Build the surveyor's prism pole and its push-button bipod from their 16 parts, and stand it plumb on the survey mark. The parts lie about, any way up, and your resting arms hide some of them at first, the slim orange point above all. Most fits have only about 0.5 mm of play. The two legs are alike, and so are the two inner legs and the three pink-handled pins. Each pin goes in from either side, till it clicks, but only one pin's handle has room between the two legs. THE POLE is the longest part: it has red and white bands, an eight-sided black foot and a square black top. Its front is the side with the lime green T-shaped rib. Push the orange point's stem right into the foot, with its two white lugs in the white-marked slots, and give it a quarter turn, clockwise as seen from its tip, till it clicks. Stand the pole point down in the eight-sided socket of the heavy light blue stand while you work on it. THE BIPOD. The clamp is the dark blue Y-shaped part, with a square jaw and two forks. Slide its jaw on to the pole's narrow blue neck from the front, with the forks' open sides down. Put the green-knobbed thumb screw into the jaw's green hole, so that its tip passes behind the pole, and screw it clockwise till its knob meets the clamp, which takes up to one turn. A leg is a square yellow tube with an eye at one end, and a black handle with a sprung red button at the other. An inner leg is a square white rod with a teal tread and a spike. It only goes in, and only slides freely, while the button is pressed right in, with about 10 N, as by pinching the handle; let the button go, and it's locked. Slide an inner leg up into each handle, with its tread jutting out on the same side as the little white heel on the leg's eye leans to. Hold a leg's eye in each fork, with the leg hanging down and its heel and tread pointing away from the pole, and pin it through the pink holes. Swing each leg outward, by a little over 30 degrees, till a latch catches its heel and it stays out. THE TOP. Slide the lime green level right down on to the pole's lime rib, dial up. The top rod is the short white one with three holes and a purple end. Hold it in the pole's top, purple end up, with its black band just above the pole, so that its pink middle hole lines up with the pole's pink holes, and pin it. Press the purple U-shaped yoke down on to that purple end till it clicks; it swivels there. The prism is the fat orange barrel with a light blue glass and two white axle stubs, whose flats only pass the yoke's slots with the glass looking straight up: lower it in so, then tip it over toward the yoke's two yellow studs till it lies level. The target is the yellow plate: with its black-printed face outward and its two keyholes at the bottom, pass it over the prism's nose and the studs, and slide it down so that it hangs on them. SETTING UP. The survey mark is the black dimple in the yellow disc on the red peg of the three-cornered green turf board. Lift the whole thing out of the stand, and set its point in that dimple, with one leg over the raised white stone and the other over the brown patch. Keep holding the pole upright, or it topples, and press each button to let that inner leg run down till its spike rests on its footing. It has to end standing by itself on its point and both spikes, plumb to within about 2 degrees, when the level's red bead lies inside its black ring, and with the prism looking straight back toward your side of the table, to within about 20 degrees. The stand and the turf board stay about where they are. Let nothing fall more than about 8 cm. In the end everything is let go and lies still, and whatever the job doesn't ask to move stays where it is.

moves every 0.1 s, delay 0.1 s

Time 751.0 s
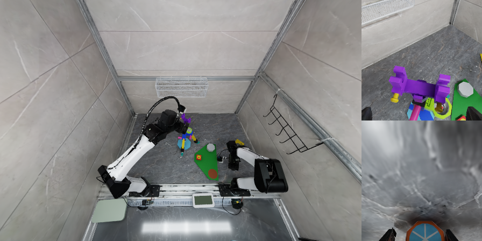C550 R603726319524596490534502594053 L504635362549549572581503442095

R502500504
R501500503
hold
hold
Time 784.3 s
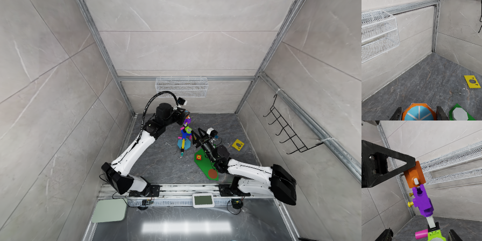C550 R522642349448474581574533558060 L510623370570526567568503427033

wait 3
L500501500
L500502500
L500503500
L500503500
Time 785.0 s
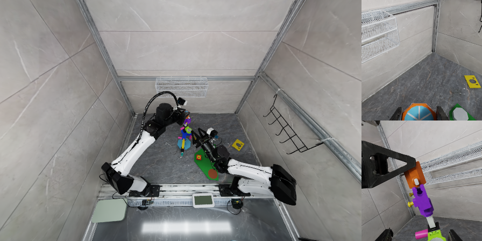C550 R522642349448474581574533558060 L510624370570526567568503427033

hold
L500501500
L500501500
L500502500
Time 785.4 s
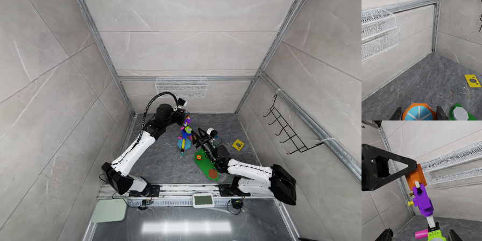C550 R522642349448474581574533558060 L510625370570526567568503427033

L499502500
L499502501
L500501500
L500501500
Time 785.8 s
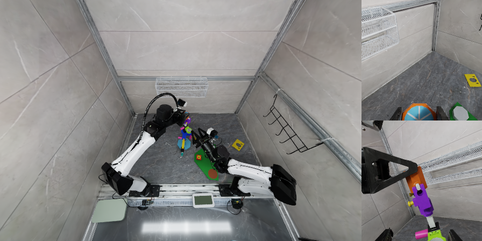C550 R522642349448474581574533558060 L510626370570527567568503427033

L500501500
L500502500
hold
L501502500
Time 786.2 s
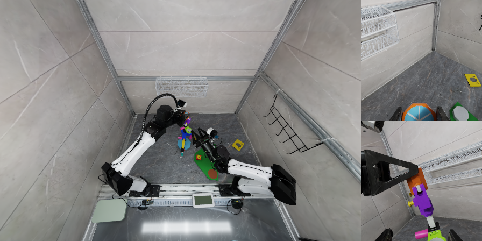C550 R522642349448474581574533558060 L510627370570527567568503427033

L500501500
hold
L500500500
hold
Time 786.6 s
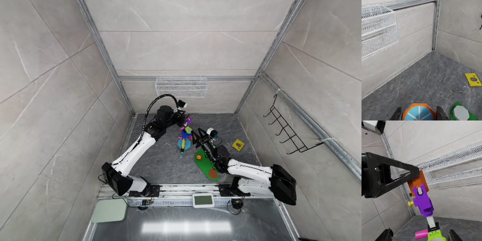C550 R522642349448474581574533558060 L510627370570527567568503427033

hold
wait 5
L500502499
L499504499
L499505499
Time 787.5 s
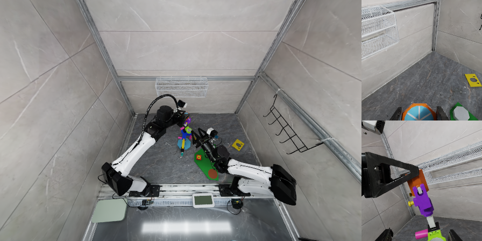C550 R522642349448474581574533558060 L510628370570526566568503427033

L499505500
L499505501
L499506501
L499506502
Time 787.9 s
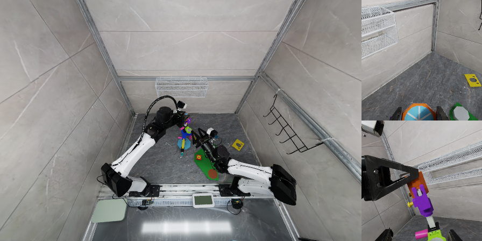C550 R522642349448474581574533558060 L510628369571525566568503427033

L499506502
L499506502
L500506501
L500506501498499502490
L500506501498499502490
L499506501
L500506501
L500506501
L500506501
L500506501
L500506501
L500505501
L500505501
L500505501
L500505501
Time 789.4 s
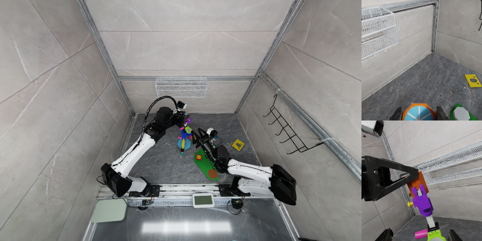C550 R522642349448474581574533558060 L510628369570524567568503427033

L500505501
L500505501
L500500500500500500490
hold
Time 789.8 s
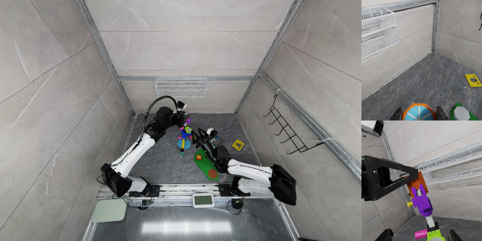C550 R522642349448474581574533558060 L510628369570525567568503427033

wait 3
L500500500501500499490
L499500499503500497490
L499500499505500495490
L498500498507501493490
L498500497507501492490
L498500497507501492490
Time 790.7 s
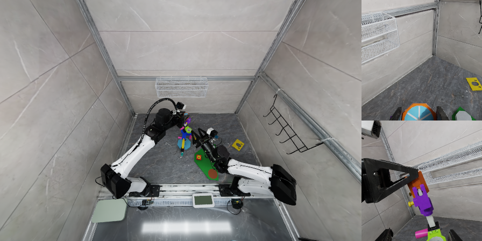C550 R522642349448474581574533558060 L510628369571518568568505427033

L497500497506501491490
L497500497506501491490
L497500497506501491490
L497500497506501491490
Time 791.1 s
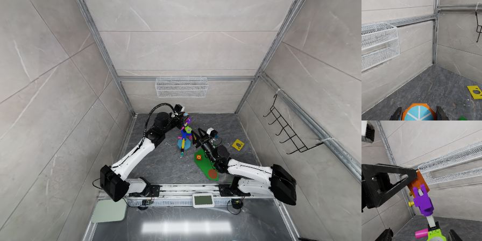C550 R522642349448474581574533558060 L509628369572509569569505427033

L497500497506501491490
L496500497507502491490
L496500496507502491490
L496500496507502491490
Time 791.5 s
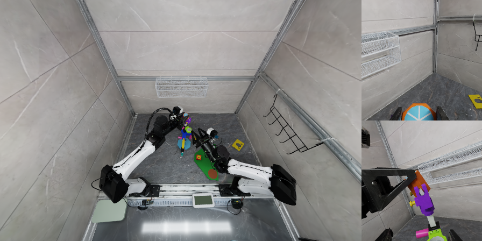C550 R522642349448474581574533558060 L509628368573497569569505428033

L497500496507502491490
L497500496507501491490
L497500496507501491490
L497500496507502491490
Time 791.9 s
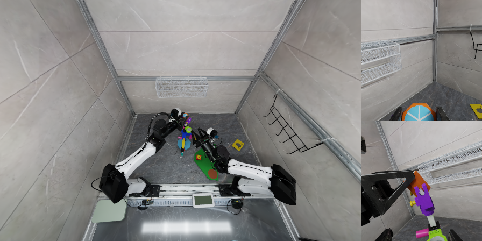C550 R522642349448474581574533558060 L508628368572487568569505428033

L497500496507502491490
L497500497507502490490
L497500497508502490490
L497500497508502490490
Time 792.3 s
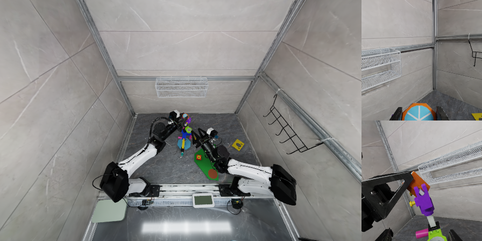C550 R522642349448474581574533558060 L508628367571477566569505428033

L497501496508502491490
L496501496508502491490
L496501495508502491490
L496501495508502491490
